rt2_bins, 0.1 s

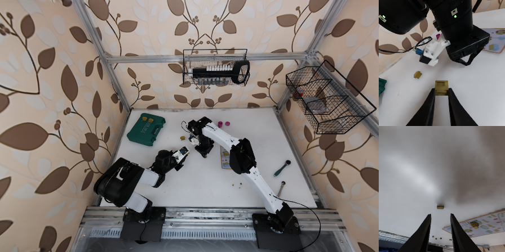R 338 13 36, -12 -13 -98, 78 -63 -1, 35. L 304 137 83, 73 -54 -42, -68 -67 -31, 25. Camera -135 51 881, 63 7 -78, 7 -100 -4

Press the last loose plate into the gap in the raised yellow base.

0 128 128 126 128 128 128 163 128 128 128 128 128 128 255
